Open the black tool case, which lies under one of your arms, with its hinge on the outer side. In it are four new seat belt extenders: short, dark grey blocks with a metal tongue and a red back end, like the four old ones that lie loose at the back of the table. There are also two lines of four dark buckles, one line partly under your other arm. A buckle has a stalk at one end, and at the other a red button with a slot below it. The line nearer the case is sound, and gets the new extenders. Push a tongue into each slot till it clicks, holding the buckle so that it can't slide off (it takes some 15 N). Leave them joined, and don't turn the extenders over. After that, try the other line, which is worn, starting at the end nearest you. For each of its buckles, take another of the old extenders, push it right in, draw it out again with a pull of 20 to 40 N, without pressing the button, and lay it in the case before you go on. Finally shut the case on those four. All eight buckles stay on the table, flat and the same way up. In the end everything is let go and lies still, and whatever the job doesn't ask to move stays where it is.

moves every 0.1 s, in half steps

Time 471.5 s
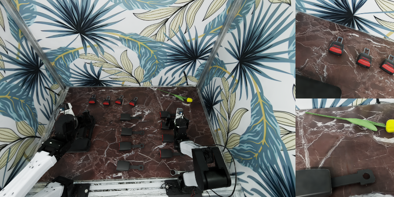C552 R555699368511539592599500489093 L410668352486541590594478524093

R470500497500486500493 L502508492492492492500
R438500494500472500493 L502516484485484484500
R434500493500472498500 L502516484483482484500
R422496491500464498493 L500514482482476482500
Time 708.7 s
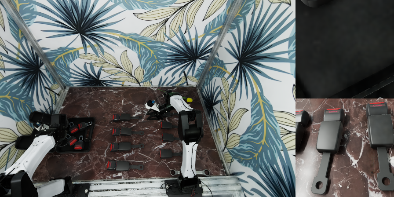C552 R504698365417554484489513599037 L366696328434572522537506593077

R402488544538498515493 L441446481512468521506
R401490541536498514493 L443446481512468521505
R399488537535500516500 L443450481512468521500
R395482538537498517494 L443454481510468521506
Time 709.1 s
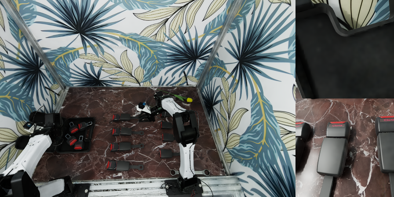C552 R490700361417553481486514598029 L358690324425564514522505597083

R393478537537498519494 L443454481509466523506
R391476537536498520500 L442452485509468523500
R392478535534500520493 L442450485511468523505
R390478533534500522493 L442450483513468523505
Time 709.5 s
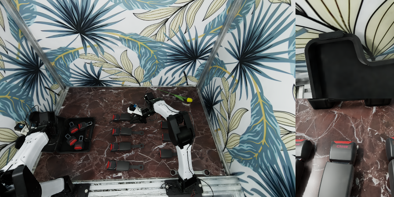C552 R477700357417552478483514597020 L349686321418557502506505600091

R388478534534500522500 L442450483513468523500
R386480534534498522493 L461460491510478519500
R386484534532498522493 L476468499510486512500
R383490535530500521500 L491476504506492508500
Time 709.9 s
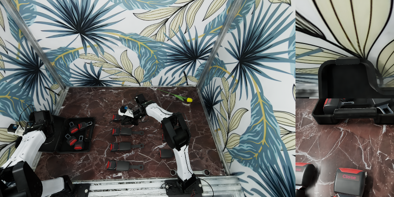C552 R464699353417549474478514597012 L344683319414552495496503600092

R381492539530500523500 L493478505507494506500
R379492538532500524500 L495480503505496505500
R383488539532502524500 L496484501505496505500
R404484544534504524500 L498486502
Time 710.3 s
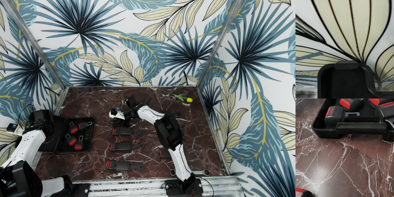C552 R451700349417548470475516596012 L343682319414550495495501600092

R414482546534504524488 L498490502
R419482549534504524488 L500494500
R419482549533504526500
R423484542531502525500
